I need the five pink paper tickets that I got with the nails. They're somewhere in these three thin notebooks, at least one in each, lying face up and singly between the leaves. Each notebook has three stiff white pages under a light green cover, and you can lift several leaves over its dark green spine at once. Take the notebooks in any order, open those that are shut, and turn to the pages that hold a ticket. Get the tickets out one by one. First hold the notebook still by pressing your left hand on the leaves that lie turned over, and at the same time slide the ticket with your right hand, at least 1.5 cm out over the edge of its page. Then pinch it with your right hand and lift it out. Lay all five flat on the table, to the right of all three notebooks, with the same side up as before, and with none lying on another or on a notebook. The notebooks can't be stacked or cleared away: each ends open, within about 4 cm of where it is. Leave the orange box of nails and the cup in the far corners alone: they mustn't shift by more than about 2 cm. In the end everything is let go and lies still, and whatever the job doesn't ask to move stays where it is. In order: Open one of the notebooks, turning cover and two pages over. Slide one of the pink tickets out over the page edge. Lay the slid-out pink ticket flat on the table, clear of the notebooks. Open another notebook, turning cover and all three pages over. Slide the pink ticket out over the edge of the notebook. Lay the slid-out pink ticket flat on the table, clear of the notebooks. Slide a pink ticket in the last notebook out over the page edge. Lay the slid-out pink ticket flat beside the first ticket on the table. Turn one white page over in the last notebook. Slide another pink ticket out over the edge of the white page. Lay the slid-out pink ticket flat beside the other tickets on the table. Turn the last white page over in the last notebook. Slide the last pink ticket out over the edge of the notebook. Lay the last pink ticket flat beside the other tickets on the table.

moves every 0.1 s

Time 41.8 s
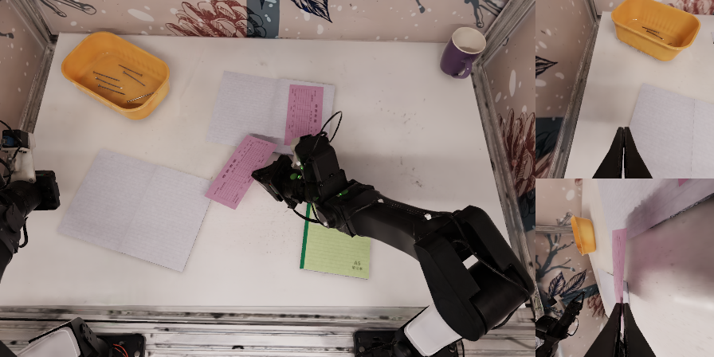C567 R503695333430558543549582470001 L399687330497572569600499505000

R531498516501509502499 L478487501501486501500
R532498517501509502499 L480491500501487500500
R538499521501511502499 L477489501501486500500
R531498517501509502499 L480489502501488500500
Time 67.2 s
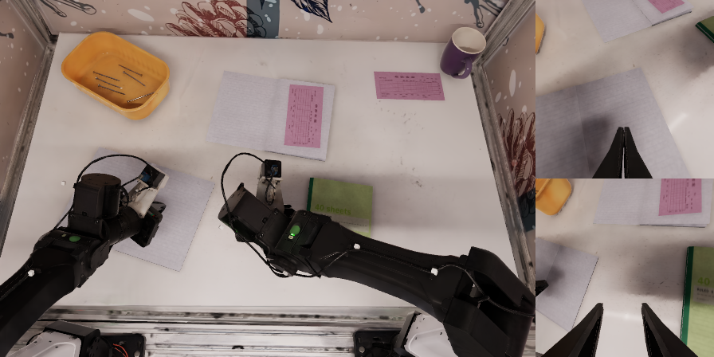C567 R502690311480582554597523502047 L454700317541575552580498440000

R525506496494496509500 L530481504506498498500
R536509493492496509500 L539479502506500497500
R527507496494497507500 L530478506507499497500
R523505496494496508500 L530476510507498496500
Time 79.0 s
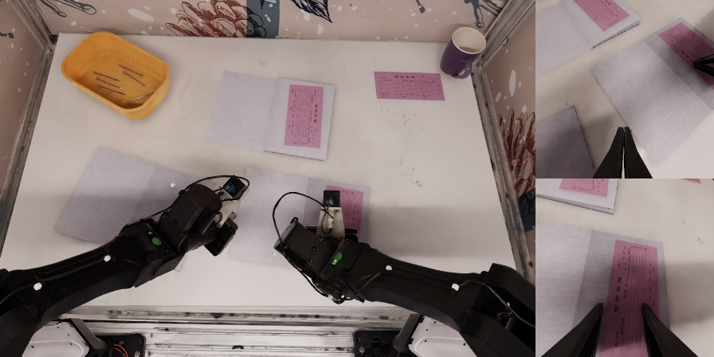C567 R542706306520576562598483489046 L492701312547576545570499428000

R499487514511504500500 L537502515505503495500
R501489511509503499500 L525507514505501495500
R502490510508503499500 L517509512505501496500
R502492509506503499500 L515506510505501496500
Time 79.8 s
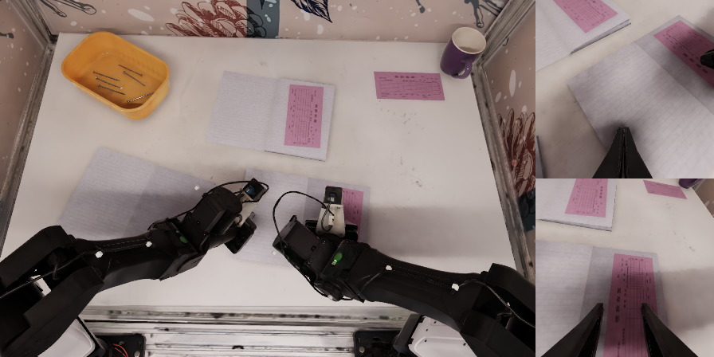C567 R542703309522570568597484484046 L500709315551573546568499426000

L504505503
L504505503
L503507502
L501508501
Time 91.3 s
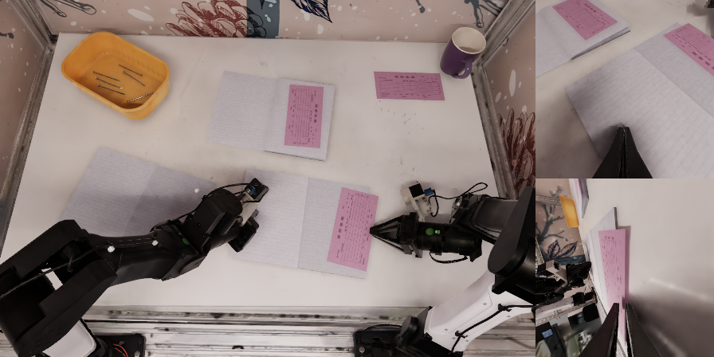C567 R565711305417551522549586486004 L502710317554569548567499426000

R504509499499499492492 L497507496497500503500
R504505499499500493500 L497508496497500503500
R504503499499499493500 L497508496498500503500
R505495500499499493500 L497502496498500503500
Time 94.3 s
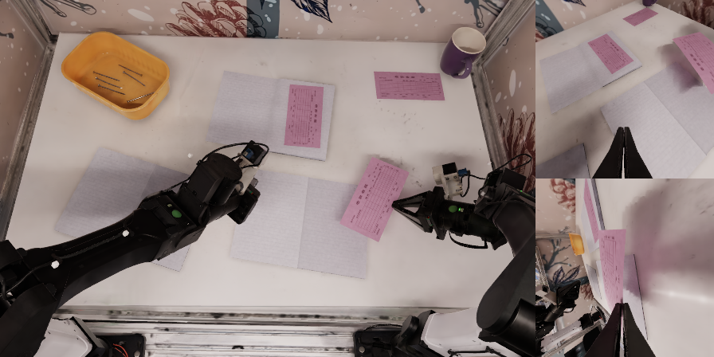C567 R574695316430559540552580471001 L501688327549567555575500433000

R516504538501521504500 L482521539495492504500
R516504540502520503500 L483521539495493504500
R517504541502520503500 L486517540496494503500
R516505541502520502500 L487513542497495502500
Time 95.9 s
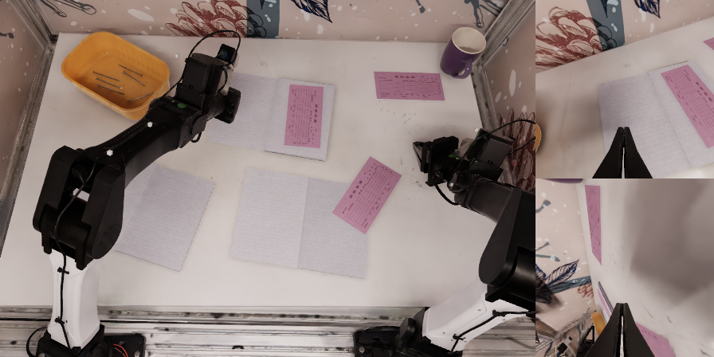C567 R594702356475560576515580441000 L488693384531567567591500458000

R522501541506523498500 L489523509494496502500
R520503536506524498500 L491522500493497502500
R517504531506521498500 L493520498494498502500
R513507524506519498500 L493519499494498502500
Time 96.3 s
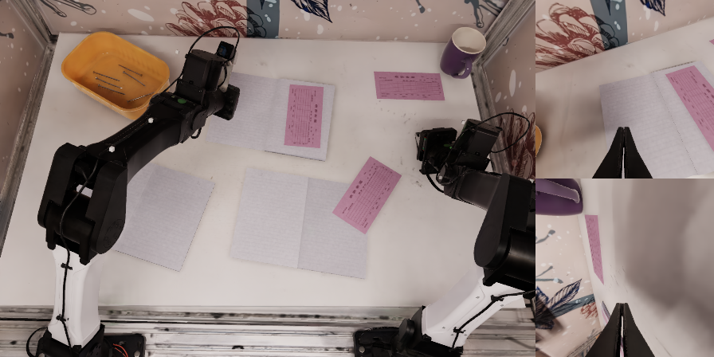C567 R598706363490561578505579439000 L487694385530569566591500458000

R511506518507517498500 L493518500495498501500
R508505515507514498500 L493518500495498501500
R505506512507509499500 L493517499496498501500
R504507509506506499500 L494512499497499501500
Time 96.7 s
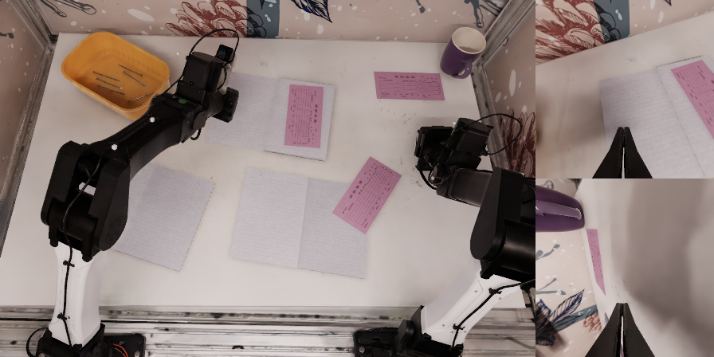C567 R600707366499560580499580440000 L486698385529571564591500459000

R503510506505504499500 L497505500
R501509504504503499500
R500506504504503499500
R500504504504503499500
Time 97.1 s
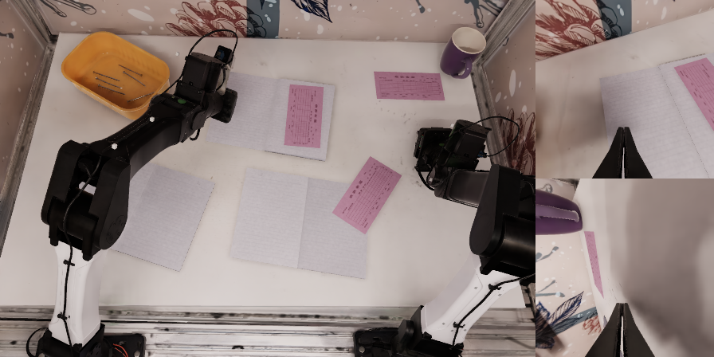C567 R600709366500559581499581441000 L485699385528572564592500460000

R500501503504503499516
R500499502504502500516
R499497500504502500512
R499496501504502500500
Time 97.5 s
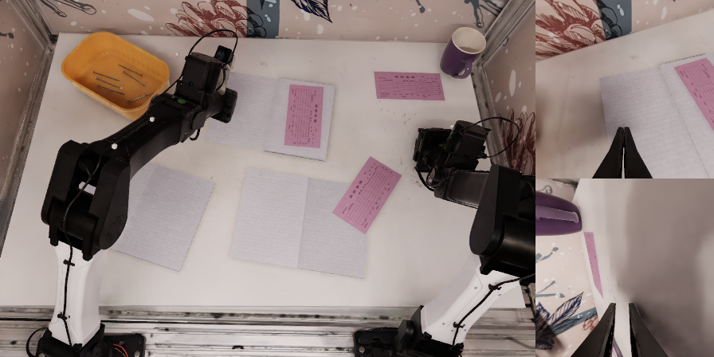C567 R600709366500560580498580440015 L485699385528572564592500460000

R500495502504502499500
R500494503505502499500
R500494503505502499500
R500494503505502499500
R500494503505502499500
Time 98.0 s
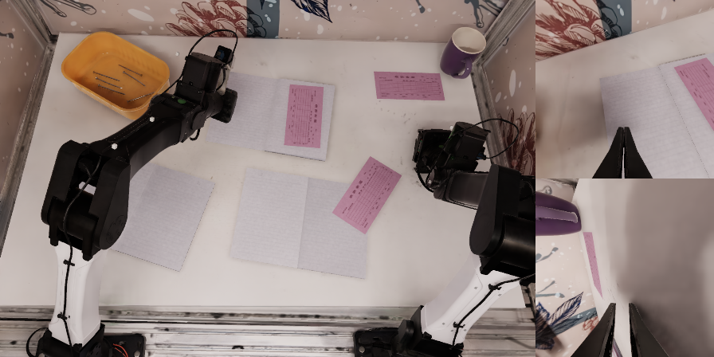C567 R600710366500559581498581441015 L485699385528572564592500460000

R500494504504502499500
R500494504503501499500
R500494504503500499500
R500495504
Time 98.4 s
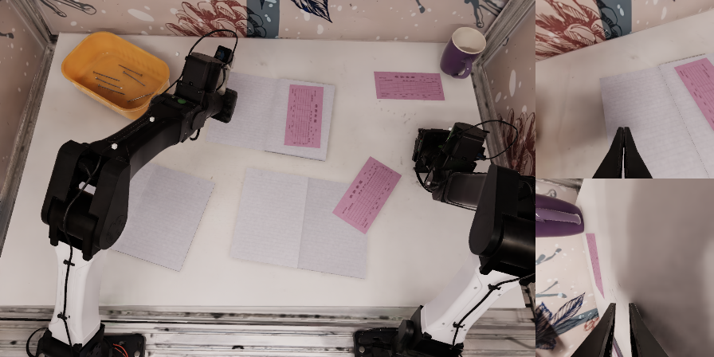C567 R600709366502557582498582443015 L485699385528572564592500460000

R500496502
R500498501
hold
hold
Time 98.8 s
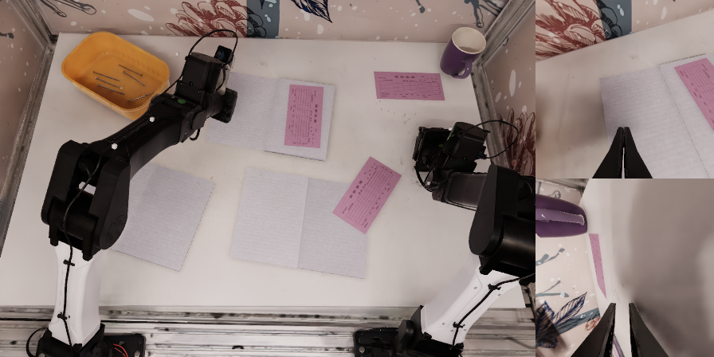C567 R601708367502556583498583444015 L485699385528572564592500460000

hold
R495495492499492500500
R491491484499484500500
R486486472499477500493
R484485463498474500493
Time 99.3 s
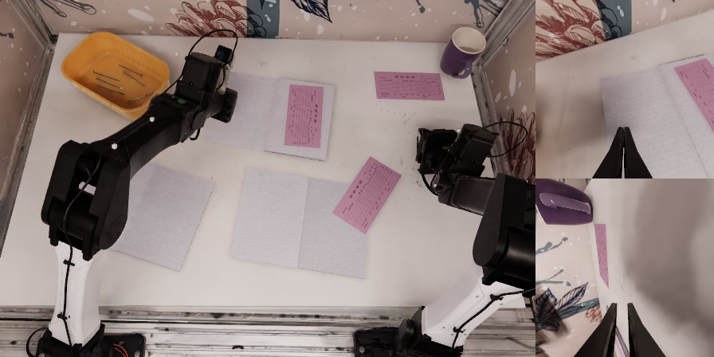C567 R599703363493555583505584445010 L485699385528572564592500460000

R484492468497479500500
R479499465496477500500
R477504460495475501500
R482507463495479502500
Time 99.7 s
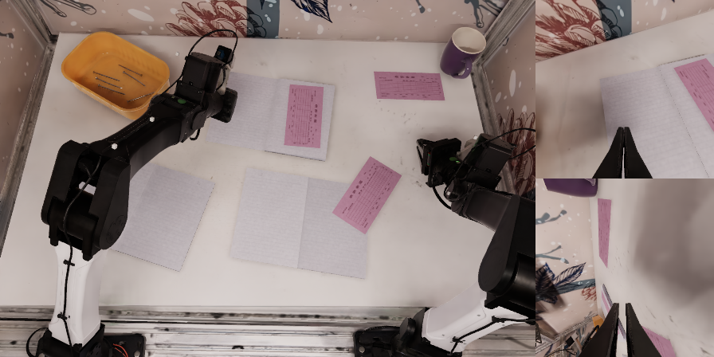C567 R595700353477556580517583447007 L485699385528572564592500460000

R483506460496479501500
R479506457497476501500
R481507462497479502500
R480507460497478502500
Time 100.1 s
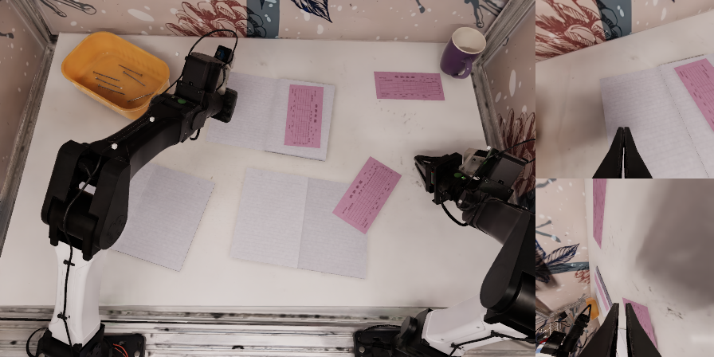C567 R592700343465557574528582450007 L485699385528572564592500460000

R477507457497476502500
R479507461497479503500
R476508458497478503500
R474510456497476504500
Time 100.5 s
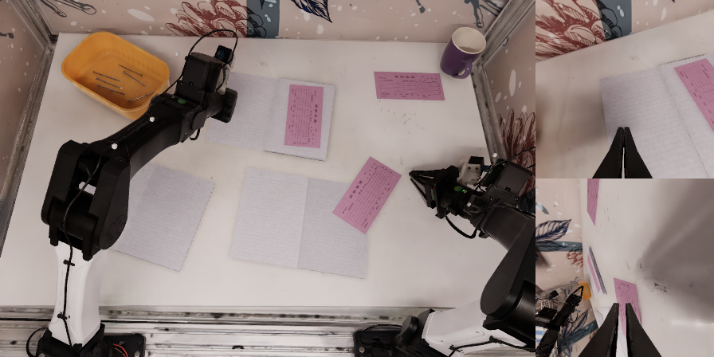C567 R587702334453559565538580455007 L485699385528572564592500460000

R476509461497479504500
R476510464498480505500
R476510468498482505500
R477510471498484505500
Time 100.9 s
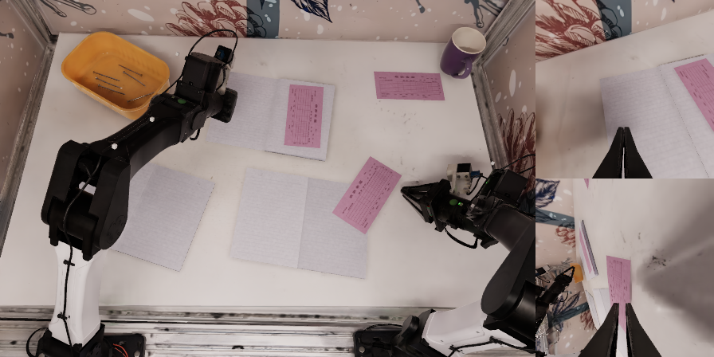C567 R583704326443561556548579462007 L485699385528572564592500460000

R479511473497486506500
R482510477496489507500
R484511483496493508500
R486510488496496508500
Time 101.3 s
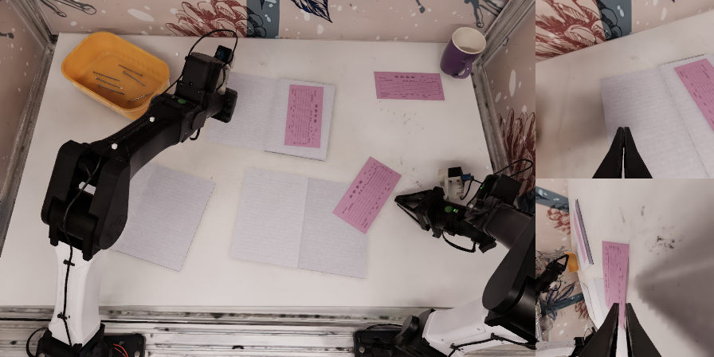C567 R580706322439561550552579466007 L485699385528572564592500460000

R486510492496497508500
R488510495497498507500
R487510497497498507500
R487510497497499507500
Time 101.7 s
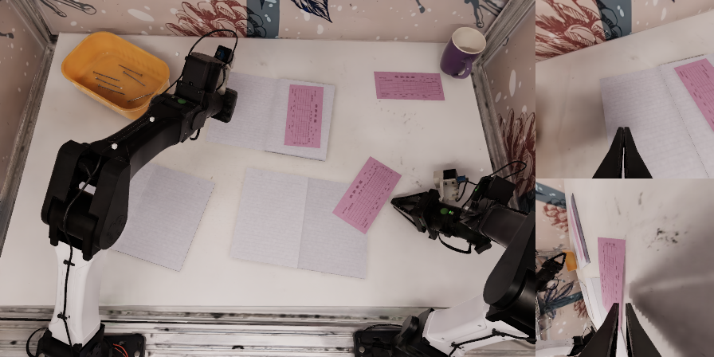C567 R578709321438561549552579467007 L485699385528572564592500460000

R489508496497500507500
R491505496497500507500
R493504495496500507500
R493503495496500507500
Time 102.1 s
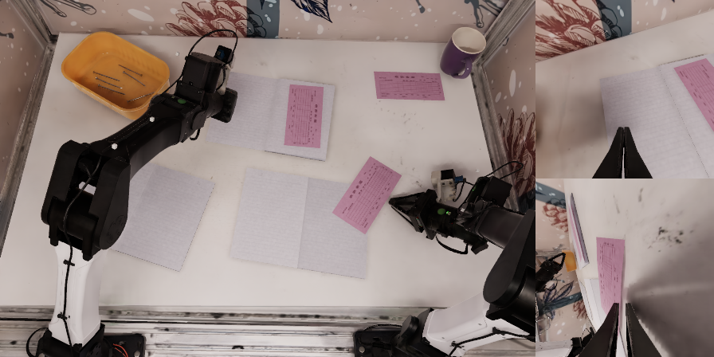C567 R578709322438561550552579467007 L485699385528572564592500460000

R492503494496499507500
R492503494496499507500
R493502495496499507500
R495500496497500505500
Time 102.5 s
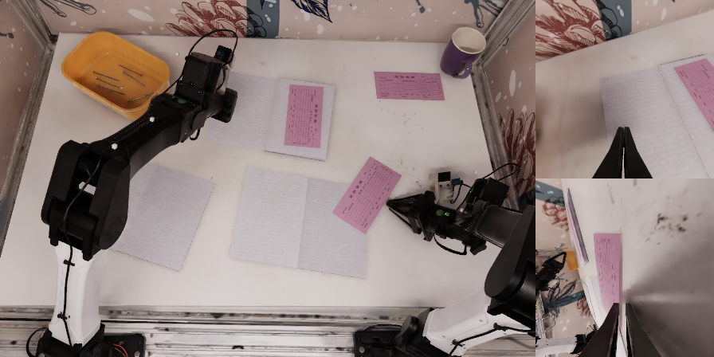C567 R576710321435559548548580466007 L485699385528572564592500460000

R497499498498500503500
hold
hold
hold
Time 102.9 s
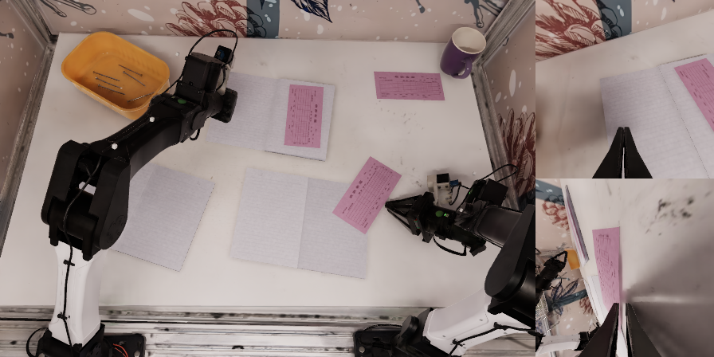C567 R576710320434559547547581465007 L485699385528572564592500460000

R501499502
R501499502
R501499502
R501500502
R501500501
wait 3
R497506502
R494512505
R493511505
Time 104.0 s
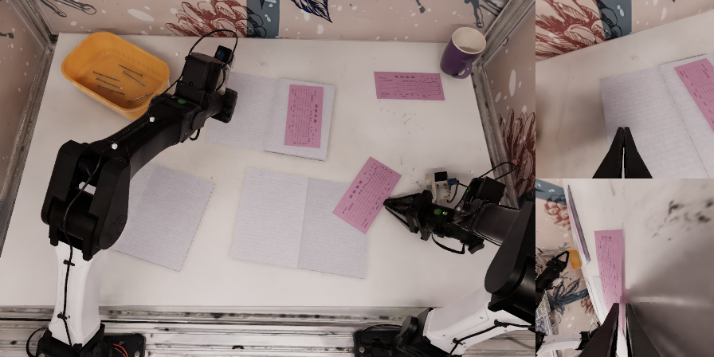C567 R575710321433557547546582465007 L485699385528572564592500460000

R495510504
R497510500498501497500
R497511499497502497500
R497511498497502497500
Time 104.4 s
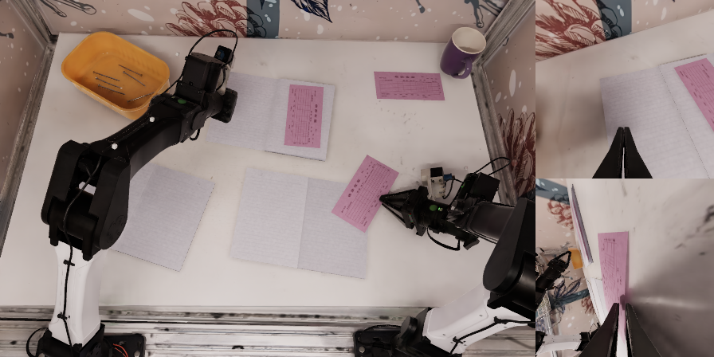C567 R573710324432556548545583468007 L485699385528572564592500460000

R497511497497502497500
R498511496497502497500
R498511496496502497500
R499511496496502497493
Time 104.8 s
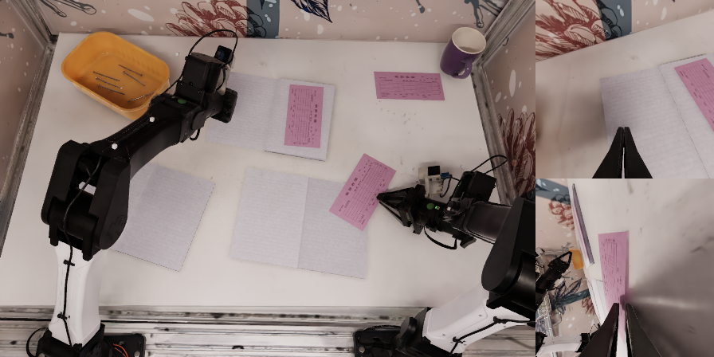C567 R571711325432555548545583468005 L485699385528572564592500460000

R499511495496501497493
R500507495497501497500
R500505495497501497500
R500497495497501497500
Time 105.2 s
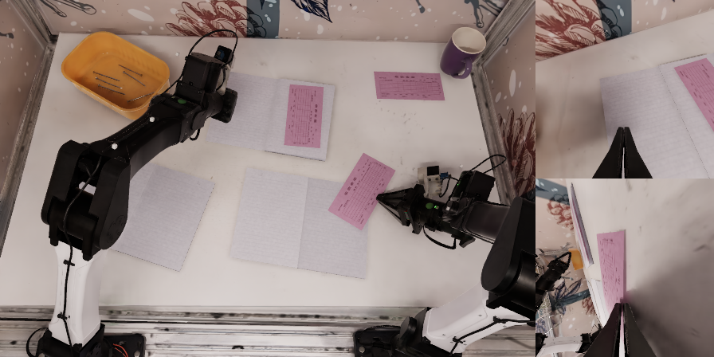C567 R571711325432556548545583467002 L485699385528572564592500460000

R500488495497501497499
R501479495498501496499
R504471497499501496499
R507467498500501496499
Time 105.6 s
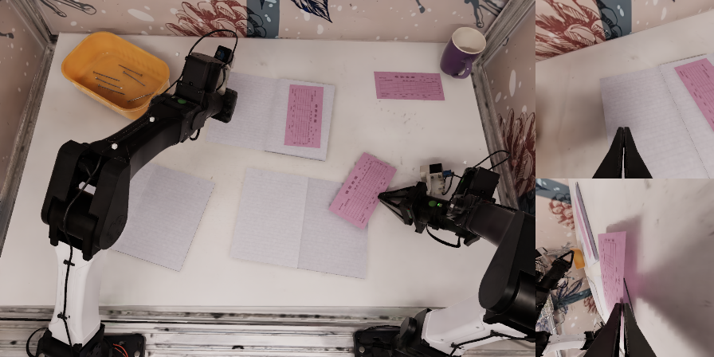C567 R571704324432557547545582466002 L485699385528572564592500460000

R508468495499501497499
R506480493
R505490493
R504498494
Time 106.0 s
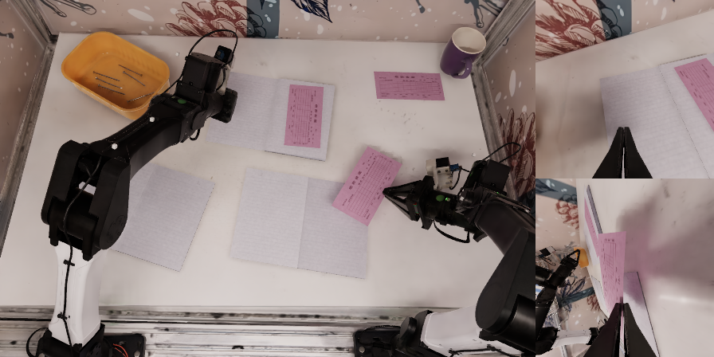C567 R571698323432557546545582464002 L485699385528572564592500460000

R505499497
R506498499502501496499
R507498500502501496499
R506498501502501497499
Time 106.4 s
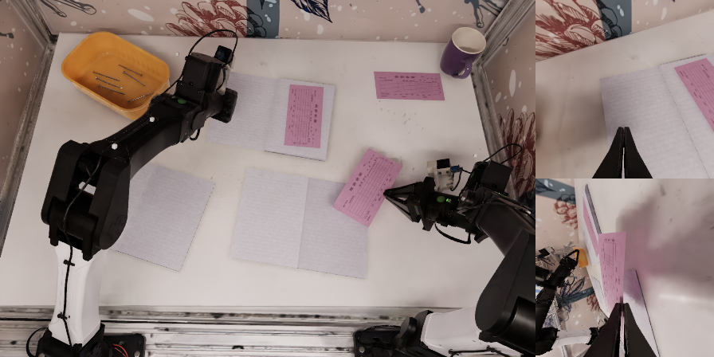C567 R571698323433558546546581464002 L485699385528572564592500460000

R504499500
R502500500
hold
hold
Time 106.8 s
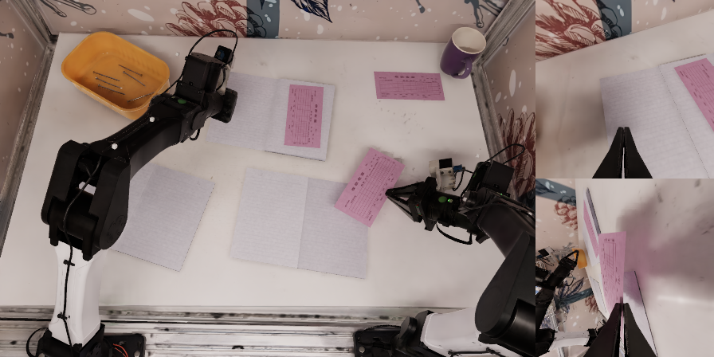C567 R572698323434559547547581465002 L485699385528572564592500460000

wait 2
R505497499500507500499 L500485500
R509495499500513500499 L500470500
R509495498499514500499 L500466500
R514497498498517500499 L501481502
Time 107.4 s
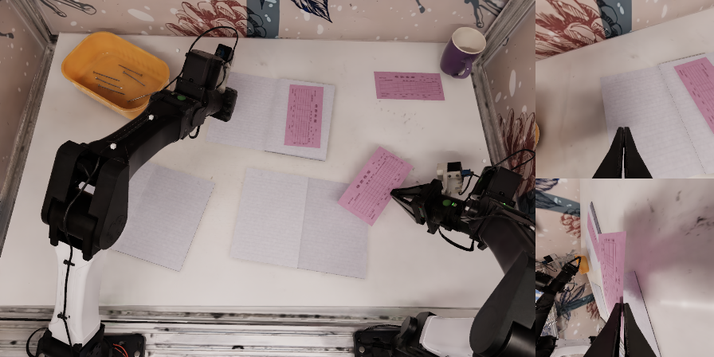C567 R574696322439559553545581462002 L485698385527573562592500460000

R520500498497520501499 L501501502
R518502497497517501499 L500507500
R521505498498519501499 L500504501
R524507498498521501499 L501498503
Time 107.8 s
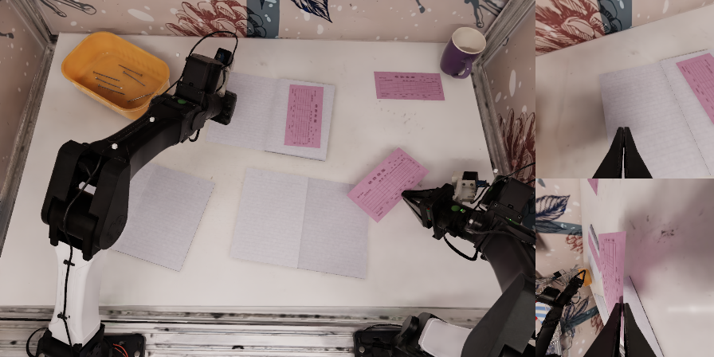C567 R580695321450560562537580453002 L485700384528573562592500460000

R528511496498525501499 L502495505
R530512497498526500499 L502495503
R531512498499526500499 L501496503
R532512499499527500499 L501497502
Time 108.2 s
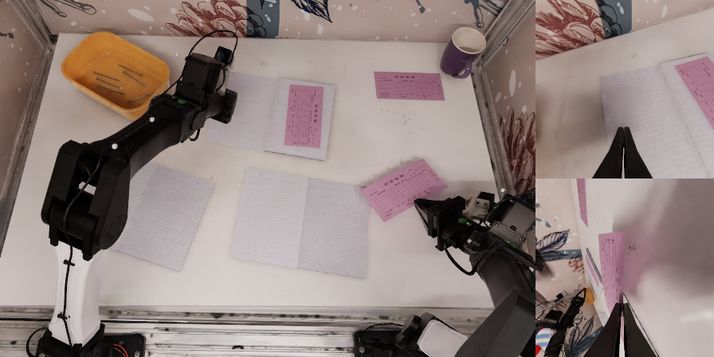C567 R588699318466562571524578443002 L485700385528572563592500460000

R533513499500527499499 L500498501
R532513499501527499499 L500498501
R525508501501520499499
R520509503501521498499
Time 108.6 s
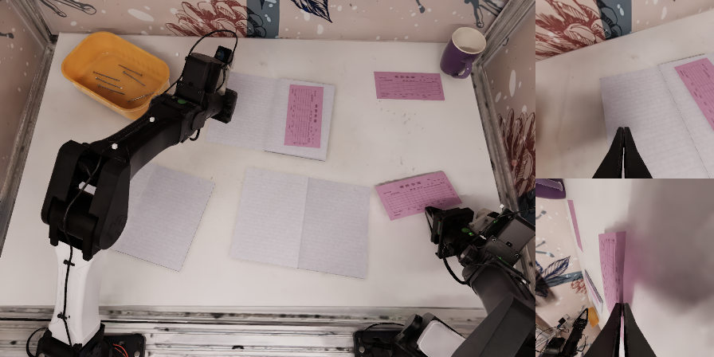C567 R595703316483564575510577437002 L485699385528572564592500460000

R516509505502522498499
R512509503502518498499
R509507505502516499499
R510504507503516498499
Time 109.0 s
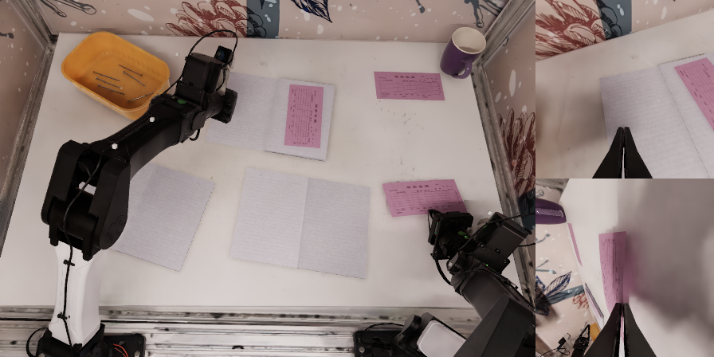C567 R598707316496565576501576435002 L485699385528572564592500460000

R507507506503512498499
R505510503502508499499
R506510503502506499499
R504506504502504499499
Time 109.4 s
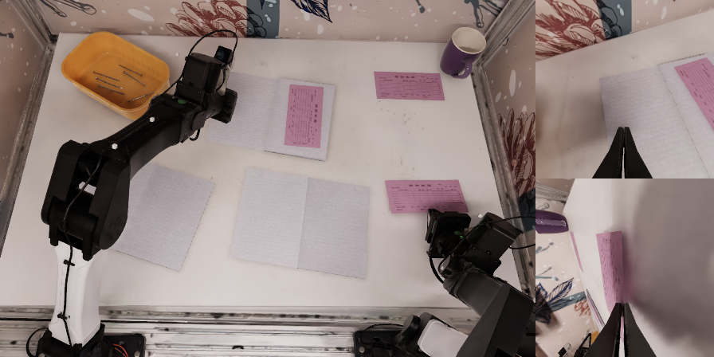C567 R599709317501563577498577437002 L485699385528572564592500460000

R502505502501503500499
R500505500
R499502499500502500515
R498499498500501500515
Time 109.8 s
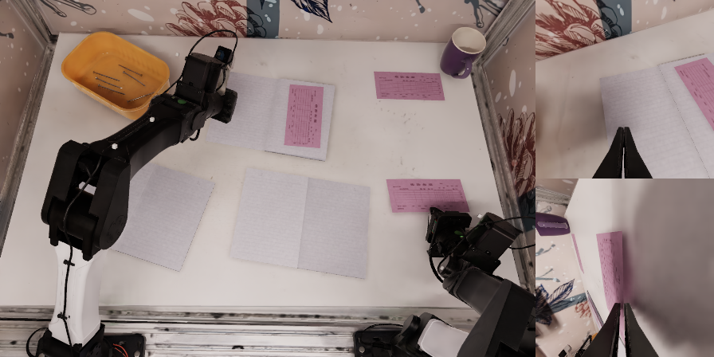C567 R599709317502563578498578437010 L485699385528572564592500460000

R498498497500501500511
R497499498
R497502498
R498505498
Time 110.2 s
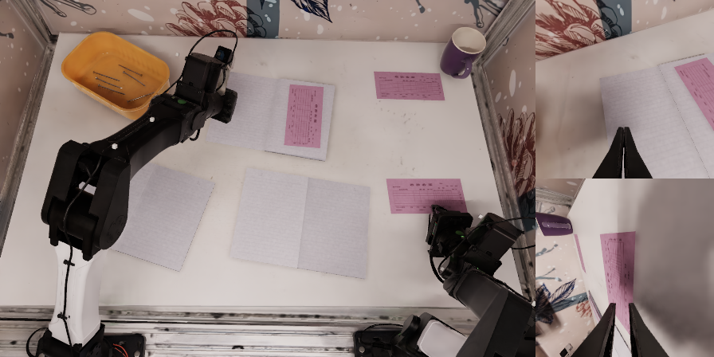C567 R599707317503562578498578438015 L485699385528572564592500460000

R498504498
R498503499
R498503499
R498503499
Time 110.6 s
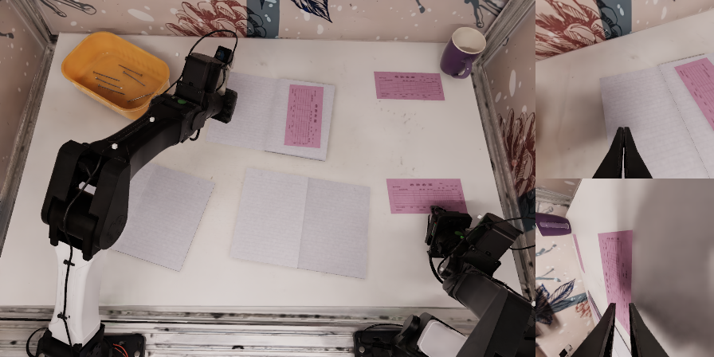C567 R599708317503563578498578437015 L485699385528572564592500460000

R499502499
hold
hold
hold
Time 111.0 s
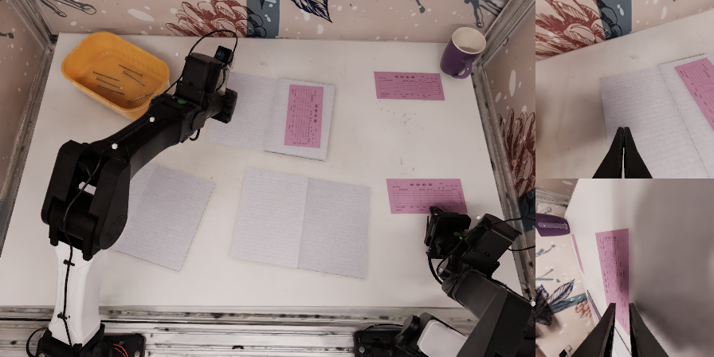C567 R599708316503563578497578437015 L485699385528572564592500460000

hold
hold
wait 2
R500499495
R499498490
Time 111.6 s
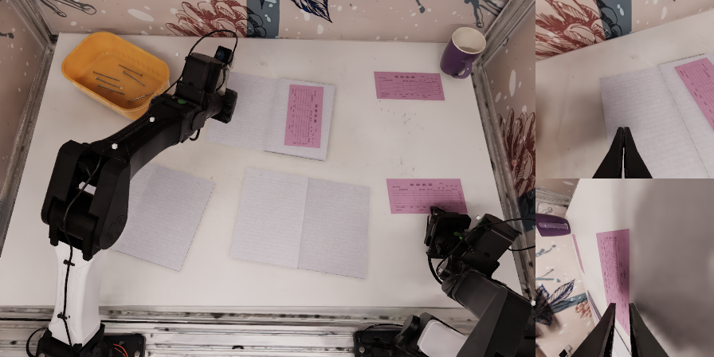C567 R599708316503563578497578437015 L485699385528572564592500460000

R499488487
R500478485
R498468489497494494500
R496464494494489489500
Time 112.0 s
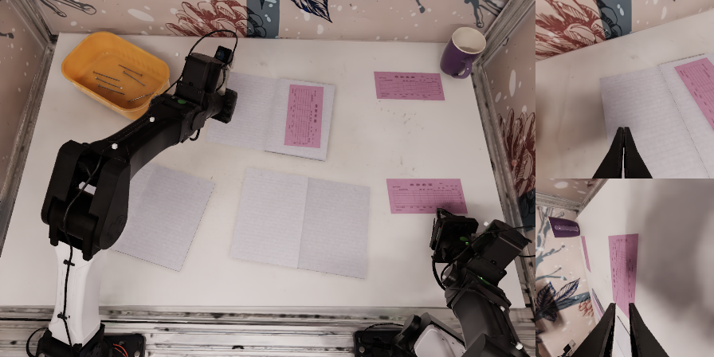C567 R599700313506560579501579439015 L485699385528572564592500460000

R485470507492486486530
R474481514490485485530
R471494515490488486516
R476498517491491485500
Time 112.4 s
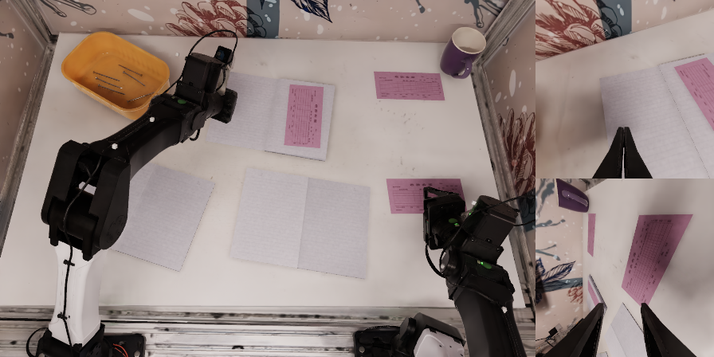C567 R590694319500565576523574437045 L485699385528572564592500460000

R481497522494494483500
R482494526496494483500
R483491530498494482500
R484487534500495481500
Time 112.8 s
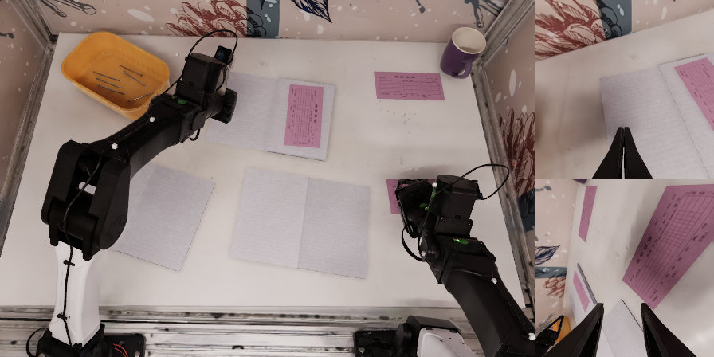C567 R579697325500571570540564435045 L485699385528572564592500460000

R483486535501494481500
R482485536502494481500
R481486536502493481500
R482487535502493482500
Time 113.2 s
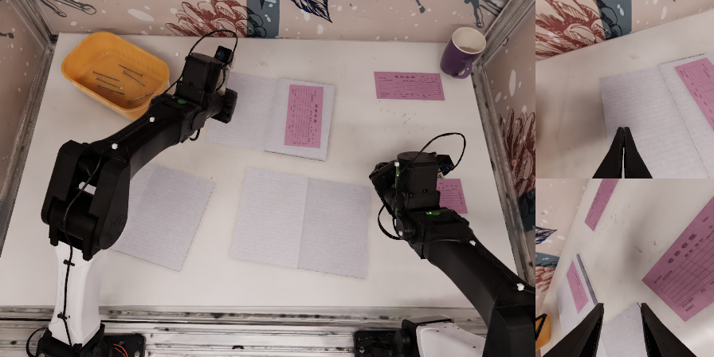C567 R570696334504573569557555439045 L485699385528572564592500460000

R480487535501493482500
R479488535501492482500
R478489534500492483500
R478491532499492482500
